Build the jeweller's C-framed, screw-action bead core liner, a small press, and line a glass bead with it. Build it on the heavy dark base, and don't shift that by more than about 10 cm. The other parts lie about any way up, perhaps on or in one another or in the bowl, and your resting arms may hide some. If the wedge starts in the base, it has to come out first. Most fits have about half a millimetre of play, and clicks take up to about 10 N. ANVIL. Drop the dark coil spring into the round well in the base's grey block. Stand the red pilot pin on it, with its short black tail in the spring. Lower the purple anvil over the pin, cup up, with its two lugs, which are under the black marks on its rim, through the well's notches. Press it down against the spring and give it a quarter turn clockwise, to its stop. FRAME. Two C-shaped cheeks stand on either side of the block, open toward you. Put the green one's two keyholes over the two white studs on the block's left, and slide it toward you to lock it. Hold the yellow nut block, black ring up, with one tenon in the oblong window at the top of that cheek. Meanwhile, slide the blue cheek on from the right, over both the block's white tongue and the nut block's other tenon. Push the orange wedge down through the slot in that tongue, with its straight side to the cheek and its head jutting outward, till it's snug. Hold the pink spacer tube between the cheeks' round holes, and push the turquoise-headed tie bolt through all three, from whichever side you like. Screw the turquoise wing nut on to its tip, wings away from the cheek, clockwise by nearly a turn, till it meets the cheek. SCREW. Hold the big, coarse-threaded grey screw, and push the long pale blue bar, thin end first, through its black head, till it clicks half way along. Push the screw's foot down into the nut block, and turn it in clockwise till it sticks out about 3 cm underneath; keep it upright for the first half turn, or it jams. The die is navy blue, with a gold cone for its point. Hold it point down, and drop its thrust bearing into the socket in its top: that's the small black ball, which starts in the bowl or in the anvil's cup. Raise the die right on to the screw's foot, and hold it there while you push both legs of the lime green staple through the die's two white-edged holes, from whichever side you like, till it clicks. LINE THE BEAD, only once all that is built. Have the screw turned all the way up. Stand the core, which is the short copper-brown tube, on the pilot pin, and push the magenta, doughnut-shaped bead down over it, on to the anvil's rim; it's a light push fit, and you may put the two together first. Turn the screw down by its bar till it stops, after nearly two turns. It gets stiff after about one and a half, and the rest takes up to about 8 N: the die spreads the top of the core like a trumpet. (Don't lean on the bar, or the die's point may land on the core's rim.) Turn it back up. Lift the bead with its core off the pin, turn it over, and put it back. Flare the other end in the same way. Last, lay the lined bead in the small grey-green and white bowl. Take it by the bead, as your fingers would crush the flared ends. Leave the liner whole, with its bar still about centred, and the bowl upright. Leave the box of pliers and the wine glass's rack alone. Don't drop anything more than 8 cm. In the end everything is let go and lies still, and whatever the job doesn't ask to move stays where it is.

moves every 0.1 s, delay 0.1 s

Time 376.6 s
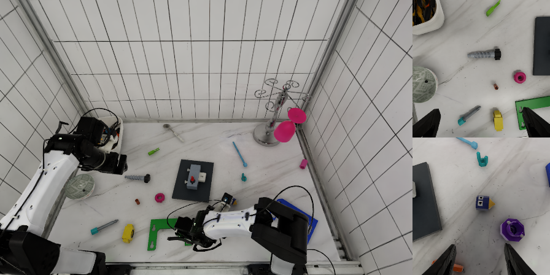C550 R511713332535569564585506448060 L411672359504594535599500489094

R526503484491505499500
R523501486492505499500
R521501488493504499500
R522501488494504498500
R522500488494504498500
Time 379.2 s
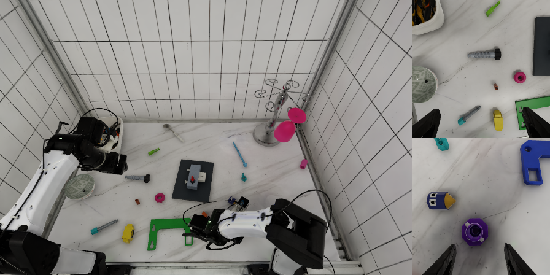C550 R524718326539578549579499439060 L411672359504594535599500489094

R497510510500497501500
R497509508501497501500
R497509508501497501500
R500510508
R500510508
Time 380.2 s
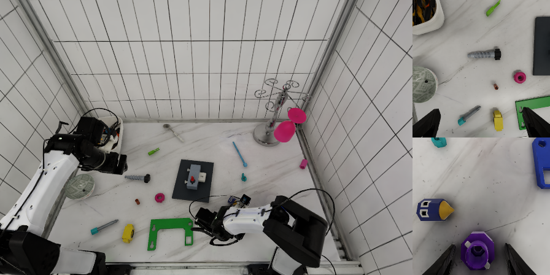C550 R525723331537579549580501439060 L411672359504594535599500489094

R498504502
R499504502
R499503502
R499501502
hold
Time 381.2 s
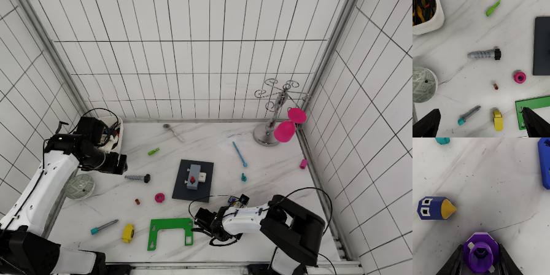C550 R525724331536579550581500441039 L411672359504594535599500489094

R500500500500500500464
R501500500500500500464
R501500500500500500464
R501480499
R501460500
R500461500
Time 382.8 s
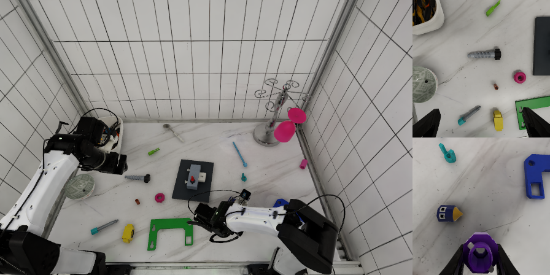C550 R525714331537579550581499441036 L411672359504594535599500489094

hold
hold
R496496503500500509490 L515503499502505493460
R492491506500500518490 L530506497504509487460
R492493506500500517490 L529505497504509488476
R490495505498498519490 L536502497506510485500
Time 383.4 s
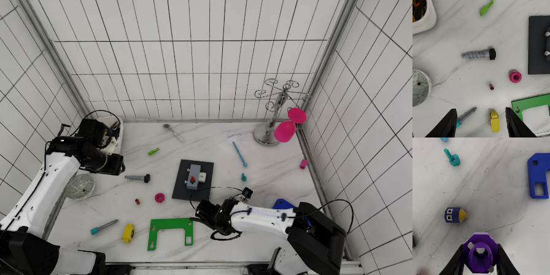C550 R524711333530581551580508440036 L414674358510593534599495486054

R489500503496497519490 L541501499508511482500
R490502502496497516490 L535502499507510485500
R486498503497496519490 L539501500507510483500
R484498504497495522490 L543499501509511480500
R487500503497496519490 L536499500507509483500
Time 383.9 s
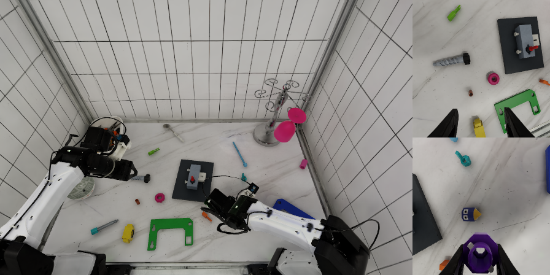C550 R522707335512585550576524440036 L427677356529588537594480473052

R484497504498496521490 L539498500507509482500
R480496505498495523490 L544497502509510480500
R483498504499495519490 L537498500507509483500
R481494505500495522490 L540497500508510481500
R478493507500494525490 L543494502509510479500
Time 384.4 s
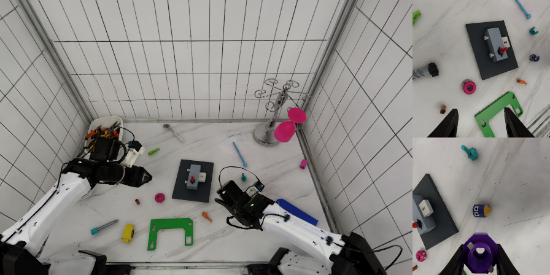C550 R520704337493587549568540439036 L440680355549579536585465461052

R481494506500495521490 L537495500508509482500
R479491507500494523490 L540494500508510481500
R476489508501493525490 L544491501510511479500
R480491507501495522490 L537492500508509482500
R478488507502494523490 L539492499508510480500
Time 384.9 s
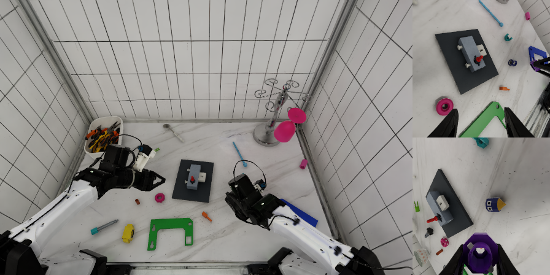C550 R518701340473584548557554438036 L454683353567566534572453450052

R476485508502493526490 L542491501510511478500
R480487508503494522490 L535494500508509482500
R478484508504494525490 L540495499508511481500
R476482508504494527490 L543491500509511479500
R480483508504495523490 L536492500508510482500
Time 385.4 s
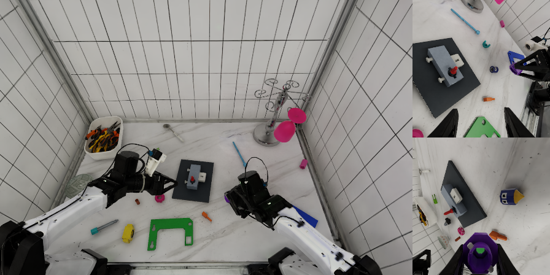C550 R515698342455576546544565438036 L467685352581550530557444439052

R478480509504495525490 L537492498508511481500
R477477510504495528490 L540488498510511478500
R481481508504495524490 L534489498509509481500
R480480507505495524490 L534491495509510481500
R480479507505494524490 L532485497510510481500
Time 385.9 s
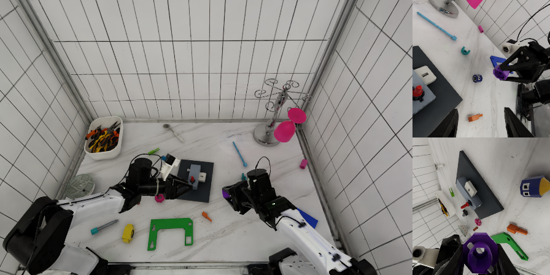C550 R512694344438563547527573437036 L481689350592533521538438432052

R482480508505495523490 L532486497510510481500
R485482506505495518490 L522487495508508485500
R485482505505495517490 L518485495508507486500
R487483504505495516490 L515485496508506487500
R488486504505495515490 L516491494506506489500
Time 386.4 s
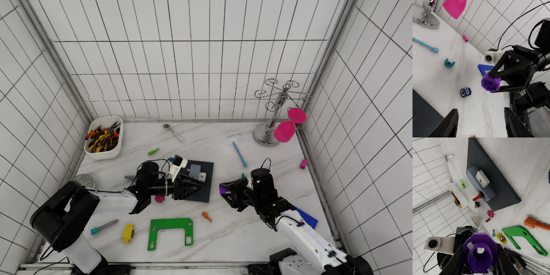C550 R508691347427550547513577437036 L490688350597517516523438425052

R489486503505495513490 L514492495505506490500
R490486502505495512490 L513489496505505491500
R491486502505496511490 L512488497506505491500
R492488501505496511490 L512488497506505491500
R492489501505496510490 L512489498506504492500
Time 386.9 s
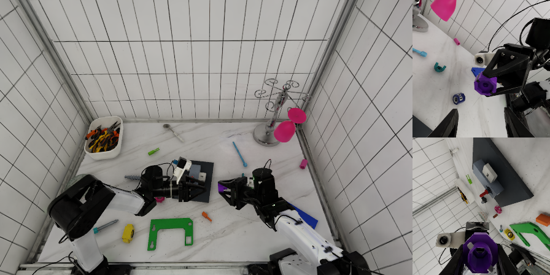C550 R507689348423543547505578437036 L495689349599510511515438423052

R493489501505496509490 L510490498505504493500
R493489500505495507490 L507489498504503494500
R494491499505496506490 L504490499504502495500
R495492499505496505490 L503491499503502496500
R495493499505496505490 L503493499503502497500
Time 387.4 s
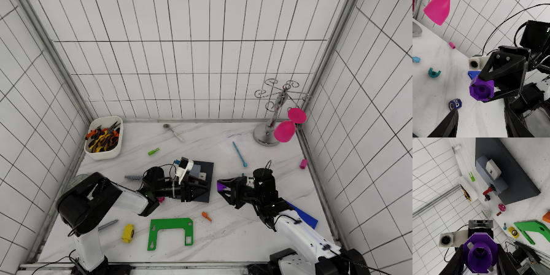C550 R506688348421539547502578437036 L497688349599505510511439421052

R495494498505496504490 L503495499502502497500
R496494499504496504490 L503496499502502498500
R497493500504497503490 L502497499
R498494501504498502490 L501498499
R499496501
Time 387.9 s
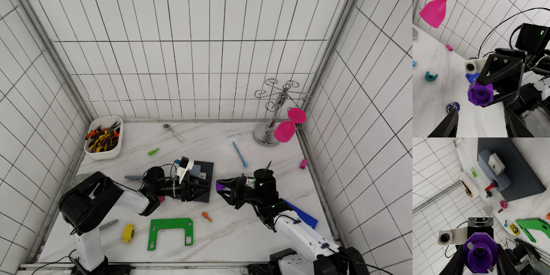C550 R505687348418535545501580440036 L498686349600502508508440420052

R500499500
hold
hold
hold
L508500501
L514500501
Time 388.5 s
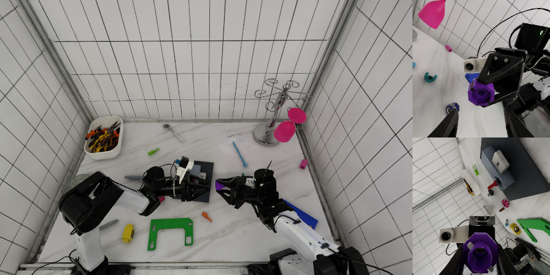C550 R505686348417533545500581441036 L498686348600502507507441420052

L518501502
L512504503
L509506505498497501500
L508506506498497501500
L509506506498497501500
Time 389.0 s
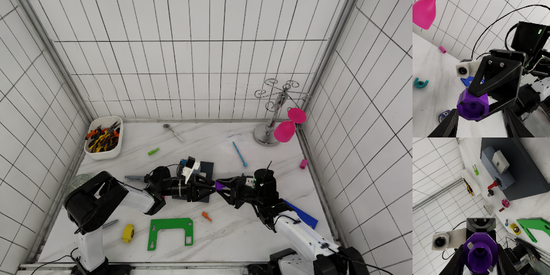C550 R505686348417533545501581441036 L504685347600500504504442419052

L509504506499497501500
R498499499 L509502505
R497499498 L510502504
R497498498 L510501502
R496498496 L508501501
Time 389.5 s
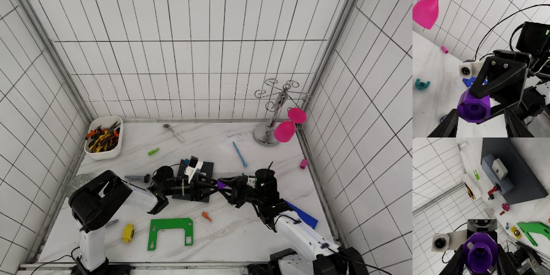C550 R507687349419535548500581441036 L506686349600501506505441419052

R495497495499497501490 L507500500
R494497495500497502490 L506500500
R494496495500496502490 L506500500
R494496496500497502490 L506499500
R494496496500496502490 L506499500
R494496496500496502490 L506499500
R494496496500496502490 L506499500
R494496496500496502490 L506499500500500500460
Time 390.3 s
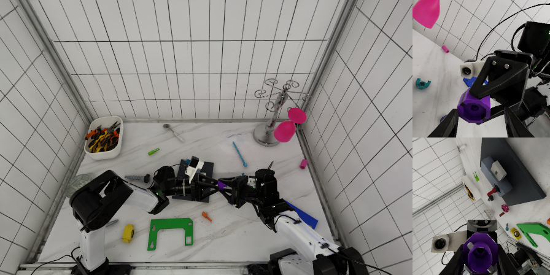C550 R507687350420535549500580441036 L507687349600502506506441419052

R494496496500496502490 L506499500500500500460
R495496496500497502490 L506496497501501499467
R495495497501497502490 L501501503500498500486
R494494496501497502490 L501502504500498501492
R494494496500497502490 L501502504501498501493
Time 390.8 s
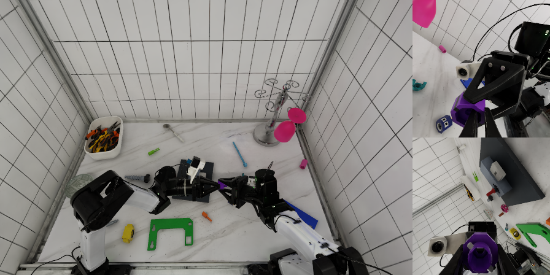C550 R507687349420536548500580441036 L508686348600501505504441420008

R495495496500497502490 L501502504501498501493
R494495496500497502490 L501502504
R494495496500497502490 L501502504
R494494496500497502490 L501502504
R494495496500497502490 L501502504
R494495496500497502490 L501502504
R494495496500497502490 L501502504
R494495496500497502490 L501502504
R494495496500497502490 L501502504
R494495496500497502490 L496502503501498501514
R494495496500497502490 L492502503501498501513
R495495496500497502490 L489502503501498501510
R495494497501497502490 L486502503
R495494497501497502490 L485502501
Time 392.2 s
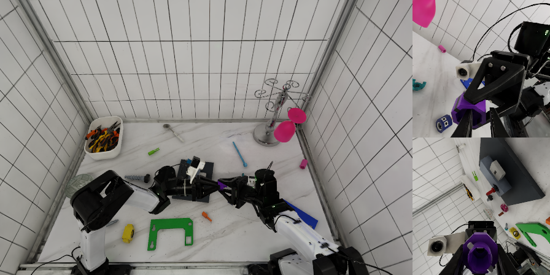C550 R507687349420536547500580440036 L507686348600501504504440420019

R497495498 L486501500
R499495501 L486499500501498501540
R500495502 L484499501501498501540
R500496502 L486501504500496501530
R500496501 L486507511499493503510
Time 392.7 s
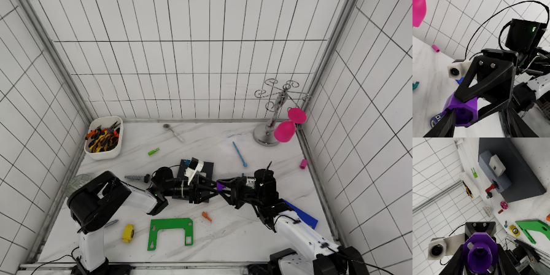C550 R506687348418535546501580440036 L506684344600499499499442418060

R500497501 L487508513498492503506
R500497501 L487510515497491504500
R500497501 L487510515497491504500
R500497501 L487510515497491504500
R500497501 L490509514497492503500
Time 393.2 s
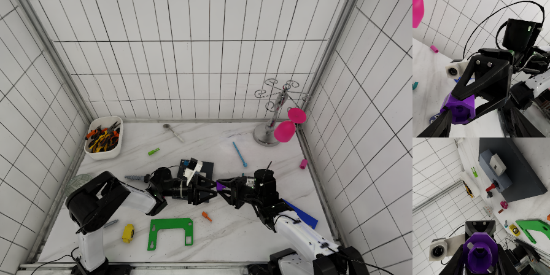C550 R505687348417534545501580440036 L504684345600499500500443418067

R502499503 L495505508498496502500
R506504507499505498490 L502498496
R506506507499506497490 L503496491502504499500
R506506507499506497490 L503494492502504498500
R506506506498505498490 L502494494502503498500
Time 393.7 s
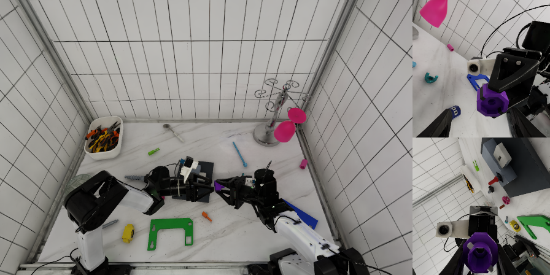C550 R504685347416532543501581442036 L502688350600503509509440421067

R504505504498503498490 L501495495502502498500
R503504502 L501495495502502498500
R501504500 L501495496502502498500
R501504500 L501496497
R500503499 L500497498
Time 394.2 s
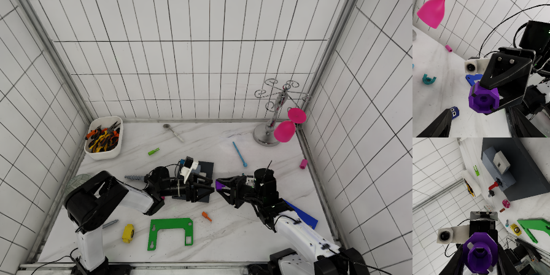C550 R505685348418533546500581441036 L502687349600502508508441420067

R500502499
hold
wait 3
L505501501
L509501501499501500500
L512501502
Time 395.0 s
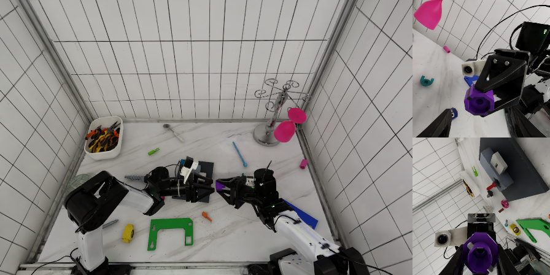C550 R505686348418534545501580440037 L502686348600501507506442419067

L510501505
L510504507
L510508507497499501500
L512509507496499501500
L513511508496499501500
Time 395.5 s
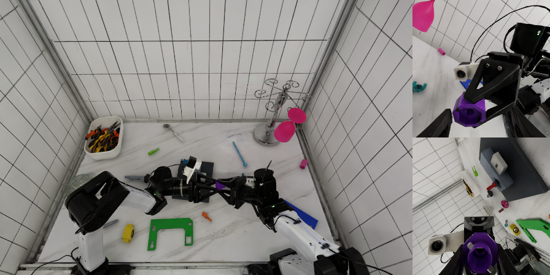C550 R505686348418534545501580441037 L505684347600499504503443418067

L511511508496498502500
L507510509497498502500
L505509509497497502500
L504509510497497502500
L504510509497497502500
